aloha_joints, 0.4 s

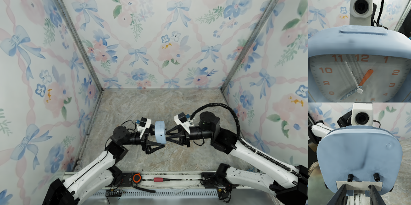R joints 49 57 52 -11 -41 8, 129 8 321, -2 98 -22, 95 -5 -32, 31. L joints -36 47 25 34 54 -30, 127 41 307, -2 -99 12, -93 6 35, 89. Camera -122 73 875, 63 0 -77, 0 -100 0
[-0.620, 0.828, 0.437, 0.598, 0.951, -0.520, 0.96, 0.864, 0.998, 0.914, -0.195, -0.722, 0.132, 0.33]

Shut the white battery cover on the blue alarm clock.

[-0.620, 0.828, 0.437, 0.598, 0.950, -0.520, 0.53, 0.778, 0.933, 0.913, -0.264, -0.801, 0.107, 0.32]
